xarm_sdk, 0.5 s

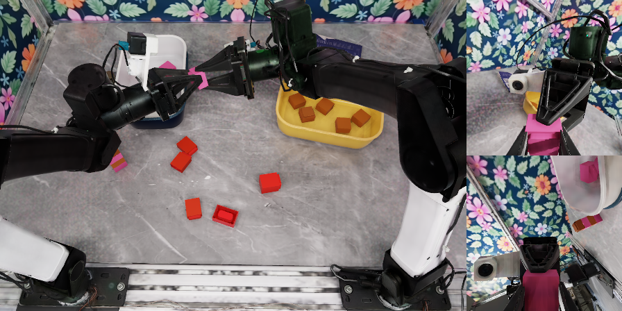R 354 59 208, -7 98 -19, -36 -21 -91, 31. L 347 82 210, 51 -86 0, -79 -47 39, 31. Camera -90 -6 701, 48 1 -88, 1 -100 -1
right.set_servo_cartesian([353.8, 58.7, 208.0, -101.9, 21.3, -0.1])
right.set_gripper_position(275)
left.set_servo_cartesian([346.8, 81.5, 210.5, 90.3, -66.8, 30.2])
left.set_gripper_position(274)

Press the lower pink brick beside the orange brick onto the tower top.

right.set_servo_cartesian([354.0, 58.4, 207.9, -101.9, 21.3, -0.6])
right.set_gripper_position(461)
left.set_servo_cartesian([345.7, 80.5, 210.5, 90.3, -66.8, 29.6])
left.set_gripper_position(0)
